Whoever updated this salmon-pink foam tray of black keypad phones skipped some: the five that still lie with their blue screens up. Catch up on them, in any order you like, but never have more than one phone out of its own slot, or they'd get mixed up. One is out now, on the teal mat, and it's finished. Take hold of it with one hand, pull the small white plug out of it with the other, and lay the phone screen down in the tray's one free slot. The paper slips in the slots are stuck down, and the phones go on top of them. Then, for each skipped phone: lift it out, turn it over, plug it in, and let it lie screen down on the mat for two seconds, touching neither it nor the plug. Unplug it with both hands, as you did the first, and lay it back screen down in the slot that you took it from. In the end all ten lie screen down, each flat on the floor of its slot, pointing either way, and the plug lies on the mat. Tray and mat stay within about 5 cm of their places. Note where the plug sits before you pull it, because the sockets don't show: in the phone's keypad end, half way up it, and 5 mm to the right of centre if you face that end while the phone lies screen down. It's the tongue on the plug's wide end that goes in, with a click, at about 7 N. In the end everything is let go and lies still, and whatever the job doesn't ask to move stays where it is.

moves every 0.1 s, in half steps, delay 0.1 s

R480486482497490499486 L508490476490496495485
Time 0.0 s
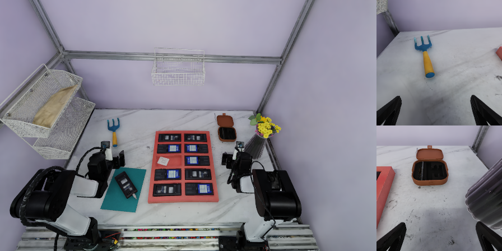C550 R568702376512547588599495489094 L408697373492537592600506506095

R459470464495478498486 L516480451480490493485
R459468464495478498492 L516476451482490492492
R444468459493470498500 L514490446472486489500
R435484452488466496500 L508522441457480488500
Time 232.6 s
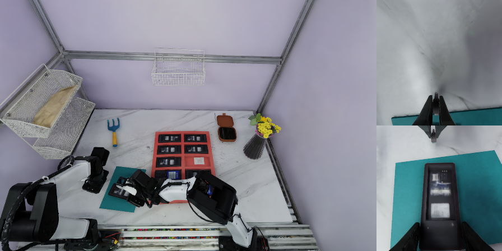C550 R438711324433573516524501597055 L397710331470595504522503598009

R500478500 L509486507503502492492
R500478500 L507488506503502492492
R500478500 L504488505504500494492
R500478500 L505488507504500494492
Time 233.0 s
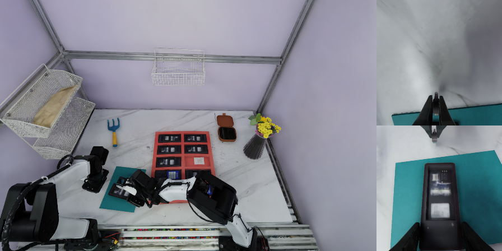C550 R438711324433573516524501597055 L398709331472596503523503597009

R500480500 L505488507
R496482501 L502492506
R496488501 L501496502
R496494501
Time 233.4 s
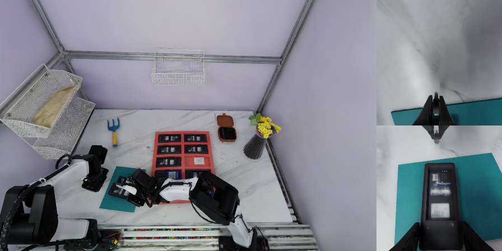C550 R438708324433572517524500597055 L398708332475597505523501597009

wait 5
R500488500 L511502511
R500478500 L522504519500502500492
R500464500 L535506530
R500456500 L542514531
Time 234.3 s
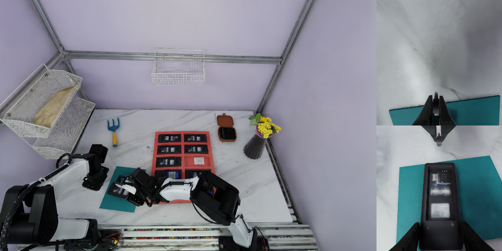C550 R438706324433572517525500597055 L400707334475597507524500597009

R504454500 L544518532496500501492
R511458502 L544518532
R534470511498496494490 L545516534
R550476520499494496490 L543516535501498502492
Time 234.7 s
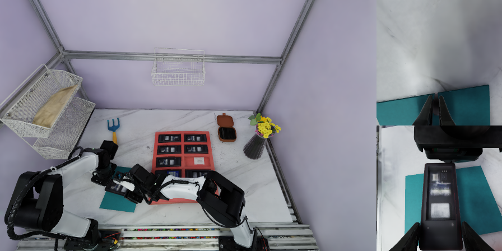C550 R438699324433572517525500597055 L407708340475597506527501596009

R567478530499490498490 L539516530
R578482537500488500490 L533518524
R577490535500486500490 L525520516
R580502532499486498490 L519522512
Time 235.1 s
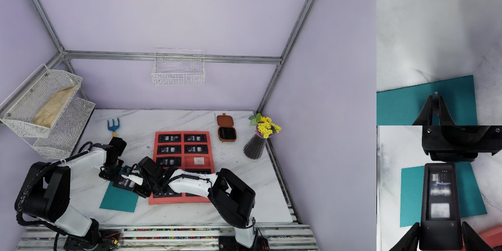C550 R448694330433573516524500597055 L413709345476597507528500596009

R585514526499484496490 L516522509
R592522523495482493490 L514522508
R594524522495482491490 L511522507
R593522520495482493490 L508522503
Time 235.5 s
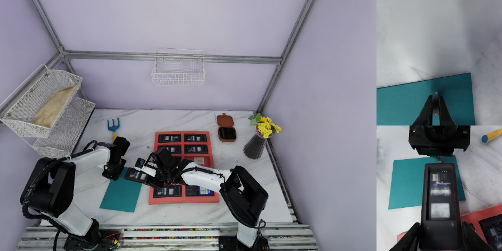C550 R460692338433572516521499598055 L415711346475597507527500596009

R594522516495482493490 L505520502
R566524501493482494490 L504518500
R566522499492482495490 L504518499
R572524503492482495490 L505518496
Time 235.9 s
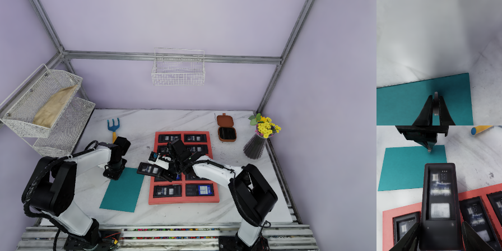C550 R472692344433573515518497598055 L415711347476597507526499596009

R585522509492482495490 L503518497
R568518504492486495490 L502514495
R566518501492484495490 L499510496497500503524
R566514501492482497490 L499504496499500503524
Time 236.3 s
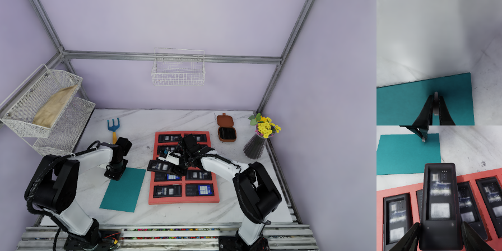C550 R483693349435575512515497599055 L416713347475597507526500597011

R576508510493482498490 L496504495499500503518
R562506511494488500490 L497502497
R560508507492486501490 L496502495
R562512505489482500490 L497500497
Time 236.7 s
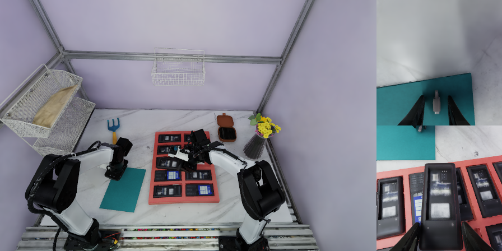C550 R493693354436576511512496599055 L416713347475597506526500597031

R574512509489482500490
R560520505487486499490
R559532497484484497490 L499492498498500494500
R562536496482482498490 L501484497496502489500
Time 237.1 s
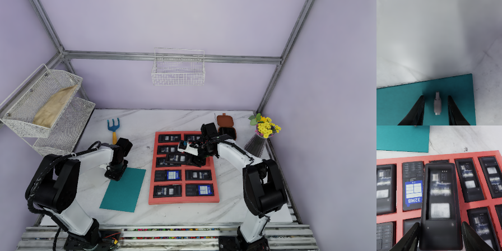C550 R503690360436576511509493599055 L416713347474596506526501597031

R574532504480482499490 L501476497494502483500
R588530512482486498490 L506464500493502475500
R581530506481484501490 L508454505495502470500
R566530494479484501490 L514450508497502469500
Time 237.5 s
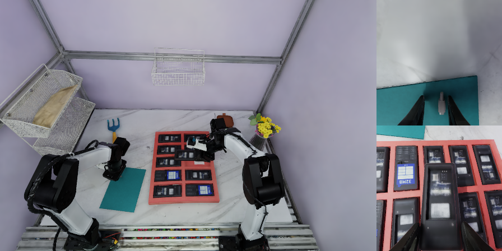C550 R515690366438578509504492600055 L415712346479598502525503597031

R542532480480486503490 L514458503499504475500
R532534477478488504490 L515460499496504474500
R527534475479488506490 L513460500496504474500
R528536483479492506490 L512458504499504475500
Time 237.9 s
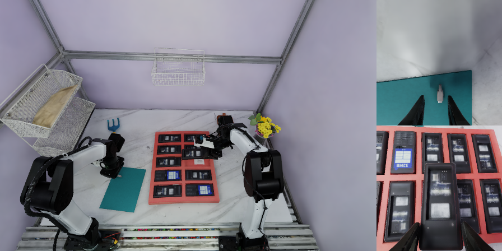C550 R523691369440580506500492600055 L415709346489599499525504597031

R525536482481494507490 L513460506500504478500
R515538477479494508490 L512468504502504482500
R506540476481496507490 L510472503501504487500
R502542476479496508490 L508476503505502490500
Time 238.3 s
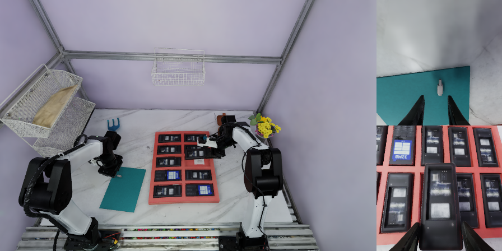C550 R527692370440580505497492600055 L415707346495600497526504597031

R502538476481498507490 L509476507505502492500
R502542476481498507490 L507476508505502492500
R502546476481500507490 L507476508505502492500
R502548476479500508490 L505480509506502493500
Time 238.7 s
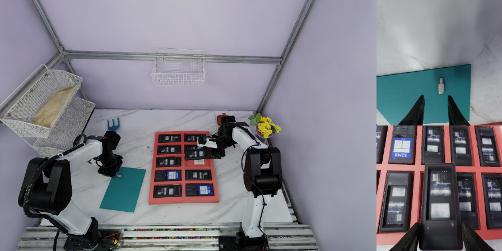C550 R527693370440580504496492600055 L416706346497600497526504596031

R502548471479500508490 L504486505
R502546471478500508490 L503496501
R501540470479500508490
R502538471479500508490
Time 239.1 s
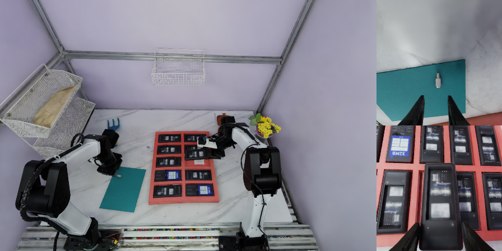C550 R527695371440580504496492600055 L417703346499600499527501596031

R501538470479500508490
R501538470479500508490
R502532471481500507490
R501518480487500505490
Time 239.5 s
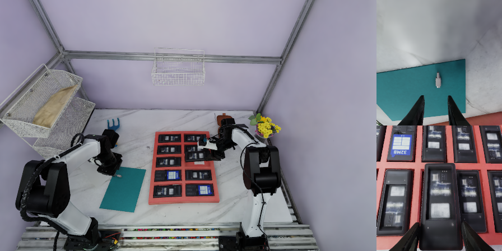C550 R527698369439579501496496600055 L417703346500600499527501596031

R500504487493500503490
R497498493
R499498496
hold
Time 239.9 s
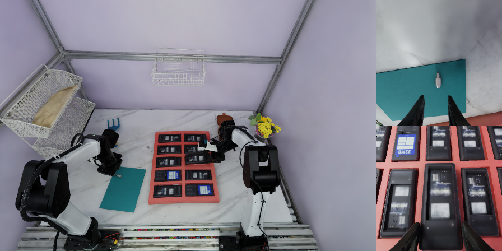C550 R527699367438578498497500600055 L417703346500600499527501596031

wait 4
R501506502
R501512502
R501514502
R501520502501500497490
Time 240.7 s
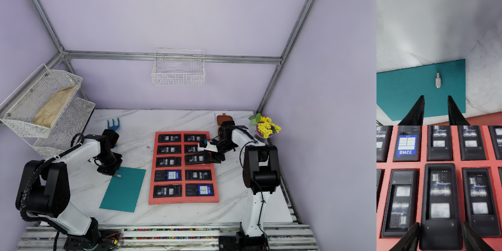C550 R527700367437578497497501600055 L417703346500600499527501596031

R500522504
R500522504
R500518506
R501514504
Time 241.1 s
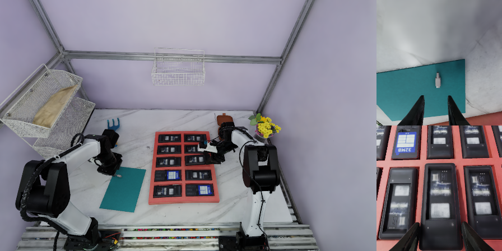C550 R527701367438578497497501600055 L417703347500600500527501596031

R500510506
R500508504
R501508504
R501508504
R501508504
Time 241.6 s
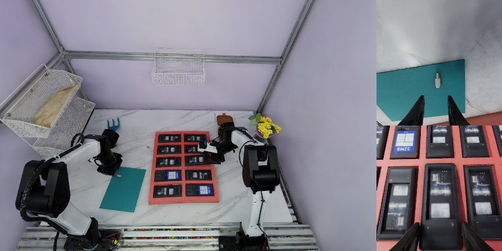C550 R527702367437578497497501600055 L417703347499600500527501596031

R501506502
R503506501
R503504501
R502502499
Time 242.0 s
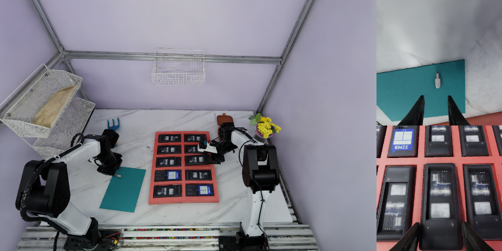C550 R527703367438578498497500600055 L417703347499600500527501596031

hold
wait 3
R497504499
R495508498
R487508499
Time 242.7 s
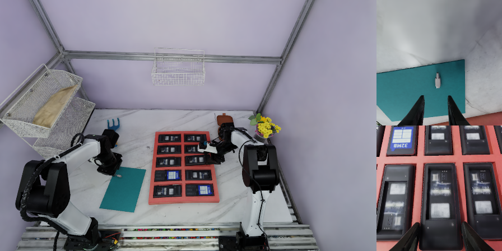C550 R527703367438579498497500600055 L417703347499600500527501596031

R481506501
R482506503503498501490
R488508502502498506490
R492512501502498510490
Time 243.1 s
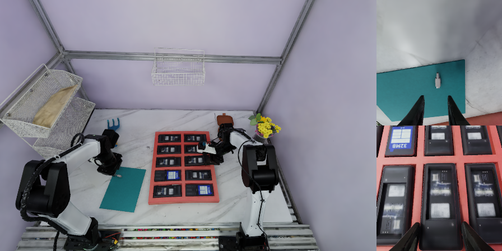C550 R526704367438579498497500600055 L417704347499600500527501596031

R494514500500498513490
R498514501501498515490
R501512502501498515490
R501508502502496510490
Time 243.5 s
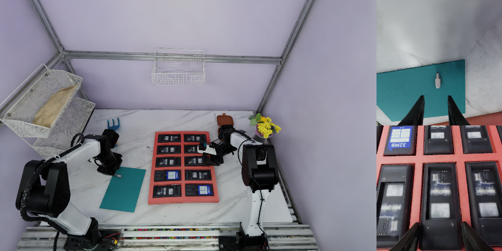C550 R526706367435576498498501600055 L417704347499600500527501596031

R503504501501496508490
hold
hold
hold
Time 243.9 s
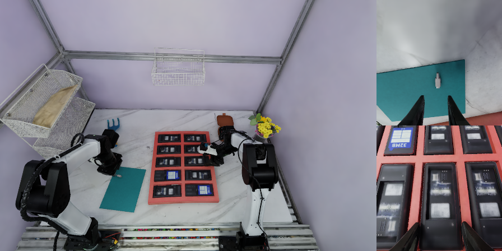C550 R526707367433574498497500600055 L417704347499600500527501596031

hold
hold
hold
hold
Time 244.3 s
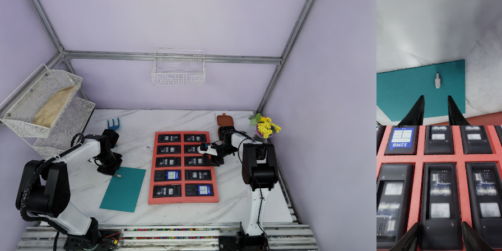C550 R526707367432573497496500600055 L417704347499600500527501596031

hold
hold
hold
R500498504
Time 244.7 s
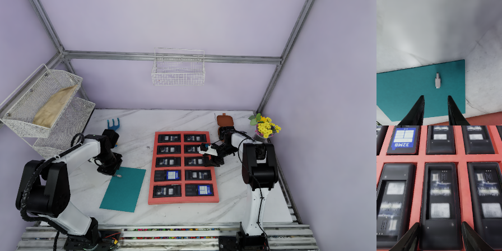C550 R526707367432573496496501600055 L417704347499600500527501596031

R500498504
hold
hold
R499498503502502499514
R499498503502502499514
